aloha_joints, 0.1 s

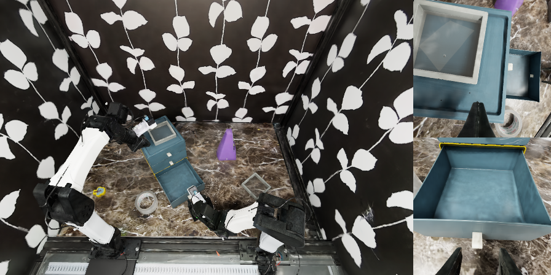R joints 70 90 23 29 28 19, 197 -6 57, 69 49 -54, 58 -82 0, 44. L joints -6 94 99 -70 22 36, 362 195 264, 32 -43 -84, -75 -66 6, 0. Camera -124 -57 904, 64 -1 -77, 1 -100 2
[-0.112, 1.645, 1.726, -1.228, 0.384, 0.620, 0.00, 1.214, 1.563, 0.404, 0.512, 0.487, 0.331, 0.46]

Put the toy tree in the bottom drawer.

[-0.115, 1.645, 1.766, -1.230, 0.355, 0.620, 0.00, 1.233, 1.523, 0.384, 0.467, 0.514, 0.347, 0.46]
